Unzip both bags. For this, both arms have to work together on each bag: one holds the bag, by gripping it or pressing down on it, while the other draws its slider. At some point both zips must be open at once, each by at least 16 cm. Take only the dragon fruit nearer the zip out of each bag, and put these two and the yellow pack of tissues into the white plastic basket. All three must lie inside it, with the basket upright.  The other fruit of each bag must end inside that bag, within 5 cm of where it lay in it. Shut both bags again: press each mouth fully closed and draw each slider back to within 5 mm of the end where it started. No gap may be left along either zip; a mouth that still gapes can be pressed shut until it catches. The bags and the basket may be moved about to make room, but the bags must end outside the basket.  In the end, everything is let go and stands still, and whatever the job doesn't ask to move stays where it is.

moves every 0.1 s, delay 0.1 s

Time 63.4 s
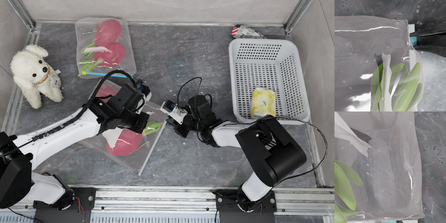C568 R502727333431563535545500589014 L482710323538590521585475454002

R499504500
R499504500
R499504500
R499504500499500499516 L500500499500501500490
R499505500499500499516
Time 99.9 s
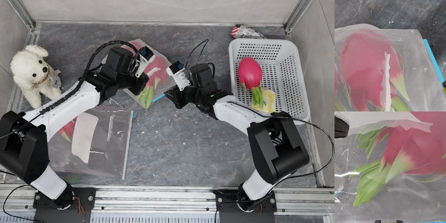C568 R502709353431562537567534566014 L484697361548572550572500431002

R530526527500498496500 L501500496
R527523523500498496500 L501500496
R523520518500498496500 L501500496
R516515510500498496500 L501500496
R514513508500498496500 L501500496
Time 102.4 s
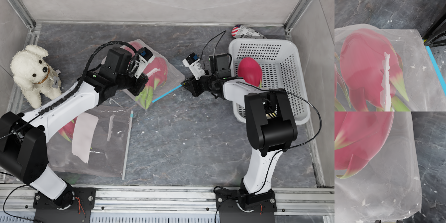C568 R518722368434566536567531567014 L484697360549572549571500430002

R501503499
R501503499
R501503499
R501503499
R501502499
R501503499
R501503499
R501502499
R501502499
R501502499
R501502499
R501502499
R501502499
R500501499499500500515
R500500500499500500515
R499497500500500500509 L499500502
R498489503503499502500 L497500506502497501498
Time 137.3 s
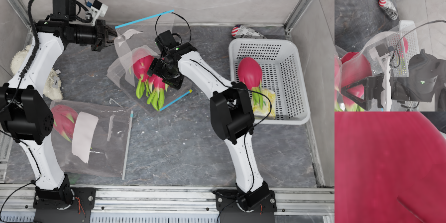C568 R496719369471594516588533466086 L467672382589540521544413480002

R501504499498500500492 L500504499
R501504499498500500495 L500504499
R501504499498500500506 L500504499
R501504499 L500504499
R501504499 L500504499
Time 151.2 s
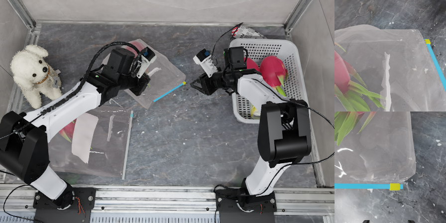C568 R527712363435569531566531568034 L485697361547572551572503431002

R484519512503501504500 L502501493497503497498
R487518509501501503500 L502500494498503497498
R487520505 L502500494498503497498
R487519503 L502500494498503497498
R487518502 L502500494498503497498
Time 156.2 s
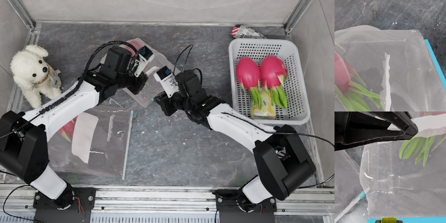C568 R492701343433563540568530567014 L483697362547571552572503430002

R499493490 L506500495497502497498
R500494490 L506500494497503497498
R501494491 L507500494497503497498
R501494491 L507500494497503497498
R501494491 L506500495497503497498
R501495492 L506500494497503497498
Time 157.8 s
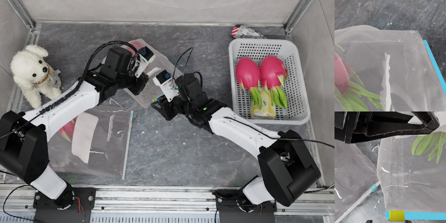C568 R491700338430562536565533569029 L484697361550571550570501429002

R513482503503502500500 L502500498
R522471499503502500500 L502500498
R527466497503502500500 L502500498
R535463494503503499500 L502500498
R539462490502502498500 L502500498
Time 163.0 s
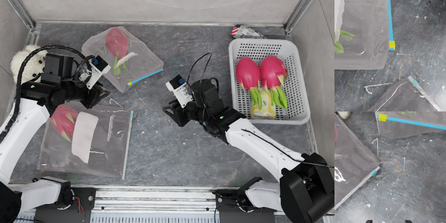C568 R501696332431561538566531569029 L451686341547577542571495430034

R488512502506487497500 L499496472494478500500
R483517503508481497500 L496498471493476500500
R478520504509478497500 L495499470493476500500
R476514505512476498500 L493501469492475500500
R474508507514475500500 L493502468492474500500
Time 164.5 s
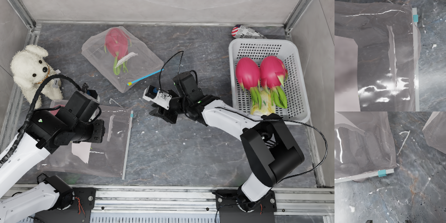C568 R488710335424563515523506597029 L447693310515594530599489488035

R490509499502490500500 L502494503505498497500
R490510499502489499500 L503494504506499497500
R490511498502489499500 L503493504506499497500
R491510498501490499500 L503494504505499497500
R493508497500492500500 L503495504504500498500
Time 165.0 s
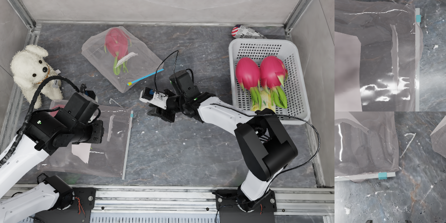C568 R485712336424564511515500599029 L447692309515594532599488490035

R495506496498494500500 L503498504503500499500
R497505497498496501500 L502499502
R497505497498496501500
R497505497498497501500
R497505497497497501500
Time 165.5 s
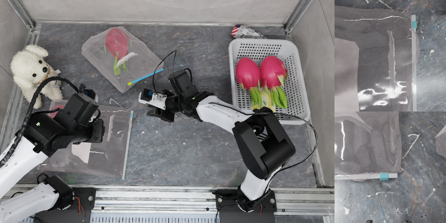C568 R484713335424564509511499599029 L447692310516592535599487490035

R497504498498497501500
R498502499
hold
hold
hold
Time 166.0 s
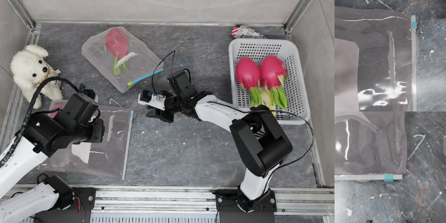C568 R483714335423564506508501600029 L447692310516592535599487490035

hold
hold
L501509503
L502517506
L503525508
L504527511
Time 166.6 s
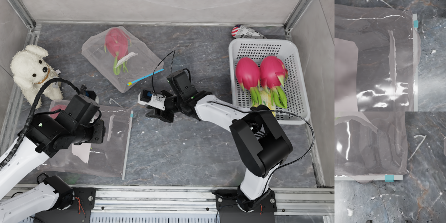C568 R483714335423564505508501600029 L447695310515593534599487490035

L506526514
L507525515
R490508500 L506523516
R480515500 L506521515
R471521501 L505519515
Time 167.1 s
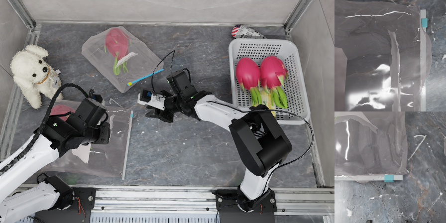C568 R483715335423564505507502600029 L449706313515593533599488490035

R470520501 L505517514
R477511505502503501500 L504513511
R481506507503504501500 L503507508501500498495
R483504509503504501500 L501506504499500499495
R486503507502503501500 L499505502498500500495
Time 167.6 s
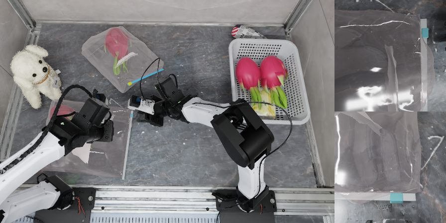C568 R474722334424565503506503600029 L451710316516592536599487490032

R488505505502503501500 L499505501498500500495
R490505504501503501500 L499505500498501500495
R489504504502503501500 L499504500498501500495
R490503504 L499504500498501500495
R492503504 L499504499498500500495
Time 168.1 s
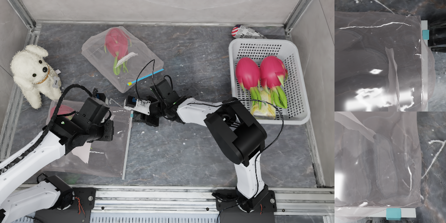C568 R470725334424564503506503600029 L451710317516592536599486490023

R493504504 L499503498499500500495
R494504504 L499503497499500501495
R494503503501502500495 L499502497499500501495
R494501503501502500495 L499502498499500501495
R494500504501502500495 L499501498499500501495
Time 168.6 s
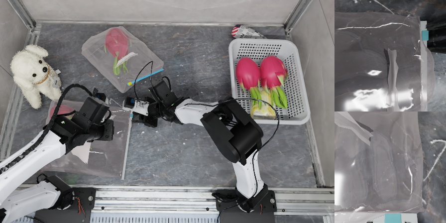C568 R469727335424564504507502600026 L451711317517592535598486489014

R494501502501502500495 L499501499499500501495
R496502501501502500495 L499501499500500501495
R497502501501502500495 L498500499500500501495
R497502502501502500495 L497501499500500501495
R498502501501502500495 L496501499
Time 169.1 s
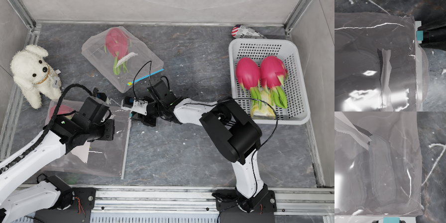C568 R468727335423564504507501600017 L452711317519592535598484489003

R498502500500502500495 L496501499
R498501500500501500495 L497501499
R498501499500501500495 L497501499
R499501499500501500495 L497501499499500502509
R499501499500501500509 L497501499
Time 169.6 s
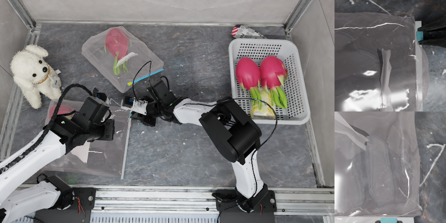C568 R468727336423564505508501600013 L451711317518592535598485489002

L497501499
R500501497 L498501498
R500501494 L498501498
R499501479 L499501498
R499501465 L499501498
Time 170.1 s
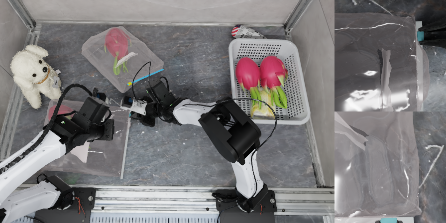C568 R467727336423564507510500600014 L451711318517592536598486489003

R499502452 L500501498
R499502447498498498500 L500501498
R499502447498498498500 L500501499499500499500
R499502448498498498500 L500501501499501497500
R499502448 L500501502499501495500
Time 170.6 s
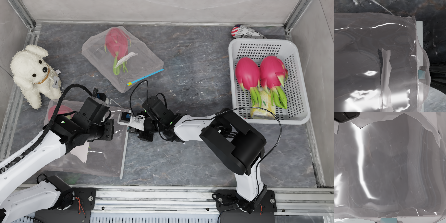C568 R466727320423563508510499599014 L451711318517592536598486489003

R500502448 L501501503499501493500
R501502449 L502501503499501493500
R502502450 L502501504499501493500
R503502451 L502501506499500492500
R503502451 L503501507500500492500
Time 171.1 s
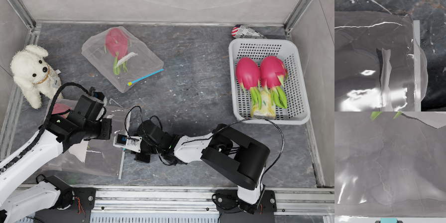C568 R463728302423563508509499600014 L450711318523592533597481487003

R504502455 L503500507500500494500
R505502460 L503500507501499496500
R505502468 L503500507502499497500
R506502478 L503501507502499497500
R507502481498499498500 L503501506502498497500
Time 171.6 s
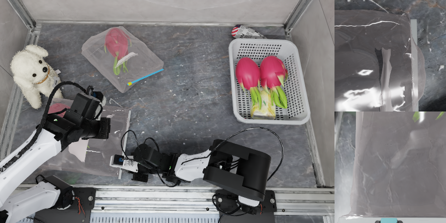C568 R462728287423563508509498600013 L450711318526591531596477487003

R507502481498499498500 L503501506502498497500
R507502480498498498500 L503501505501498497500
R507502481498498497500 L502501505501498498500
R507502483498498497500 L502501504
R507502484498498497500 L502501504
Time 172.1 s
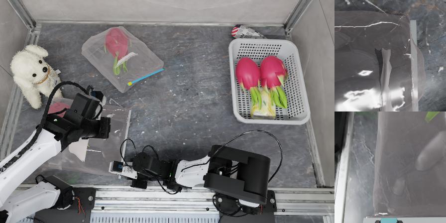C568 R461728282422562509511499599014 L450710318527591532596476486003

R508502484498498497500 L502501504
R508502485498498497500 L502501504
R508502488498497497500 L502501504
R508502490498497497500 L502501504
R508502490498497497500 L502501504
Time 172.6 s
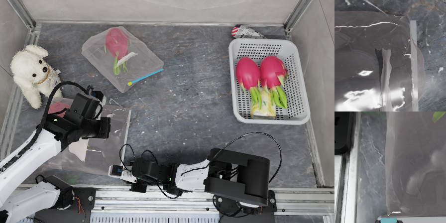C568 R461728280422562510512499599014 L450710318527591532596476486003

R508502490498497497500 L502501504
R508502490498496497500 L502501504
R508502490499496497500 L502501504
R507503490499496497500 L502501504
R506502491499496497500 L501501504
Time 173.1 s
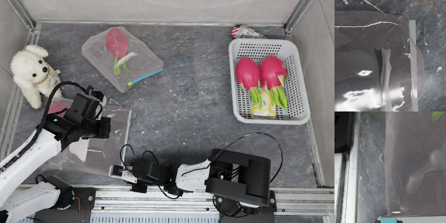C568 R462728279423563510512499599014 L451710318528591532596475486003

R504502492499496498500 L499501505
R503502492499496498500 L499501505
R502502492499496498500 L498501505
R502502492499496499500 L498501505
R502502492499496499500 L498501505
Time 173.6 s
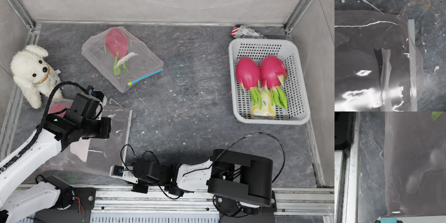C568 R463728279423563510512499599014 L451710318529591531596474486003

R500501496499496499516 L498501505502498501490
R499500500499496499516 L498501505
R499500501499497499509 L498501505
R499500505 L498501505
R506490505 L498499502
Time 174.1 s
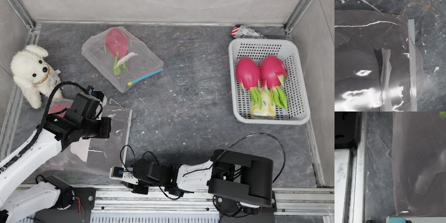C568 R463728278423564507510500600029 L451711318529590531596474487002

R513481504 L498497499
R521470503 L498498499502499501534
R525464503 L497498500502499501534
R519472509 L497499499501499501523
R526471512503502500500 L493481492
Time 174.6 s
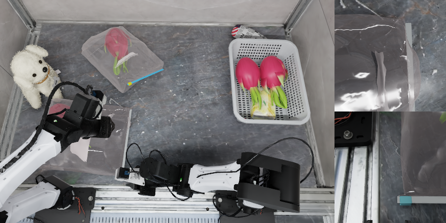C568 R469719274423564503506503600029 L452710319530589533595473487034

R535469513503503498500 L488463485
R529474514503504499500 L487457484
R515483515504504500500 L492456491
R505501515503504497500 L495466493
R503508516503504496500 L496475493
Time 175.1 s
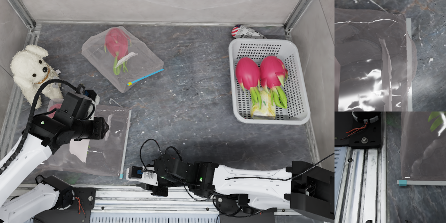C568 R478708273422563501504503600029 L448701314527591532596475489035

R500503516504504499500 L497476496
R498499517504504501500 L499475499504501498500
R497498515504504501500 L500474501505502498500
R496497511504503502500 L501474501505502498500
R496495507503502502500 L501474501505502498500
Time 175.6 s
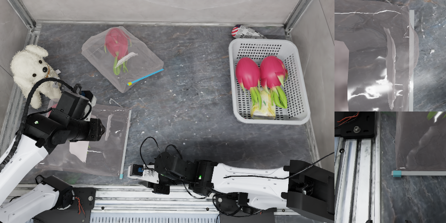C568 R480711276425566503507502600029 L446698312526592529597476490035

R496494505502502502500 L501476502505501497500
R496494503 L501479502505501497500
R497495502 L502481503505502497500
R497495501 L503481504506502497500
R497495500 L504481505506502497500
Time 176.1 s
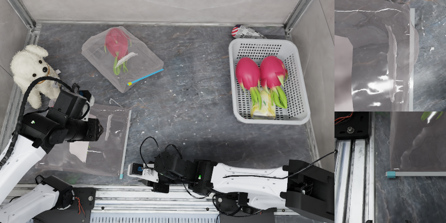C568 R480710277425566506508500600029 L445697311525593528597477491035

R497496500 L504481505506502497500
R498497500 L504484504505502497500
L503491502503501498500
L501497500
hold
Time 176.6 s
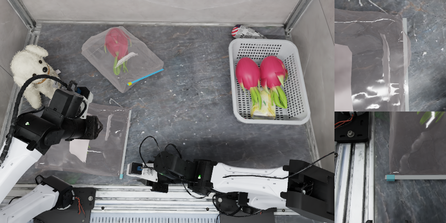C568 R479709277424565507508500600029 L446692312527590533596475488035

hold
hold
hold
hold
hold
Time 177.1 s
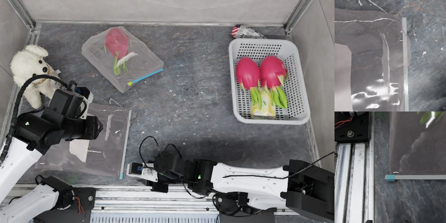C568 R479709277424565507508500600029 L446692312527590533596475488035

hold
hold
hold
hold
hold
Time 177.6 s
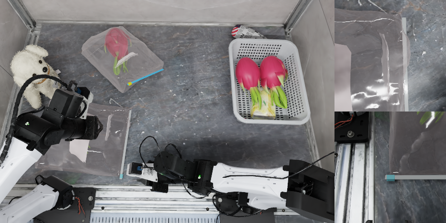C568 R479709277424565507508500600029 L446692312528590533596475488035

hold
hold
hold
hold
hold
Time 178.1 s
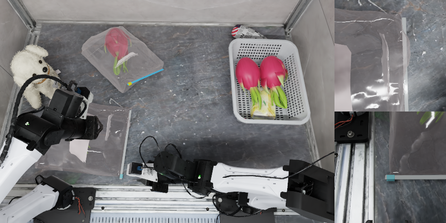C568 R479709277424565507509500600029 L446692312528590533596475488035

done
